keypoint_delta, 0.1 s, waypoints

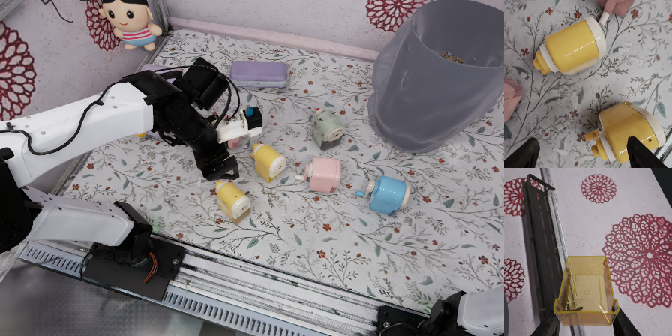R 418 246 509, -38 -18 91, 22 -97 -10, 47. L -62 574 377, 40 91 9, 30 -4 -95, 75. Camera 695, -2 85 53, 100 2 0

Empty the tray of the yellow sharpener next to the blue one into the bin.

R459531394469524475530618530 L483510526424467390606467363
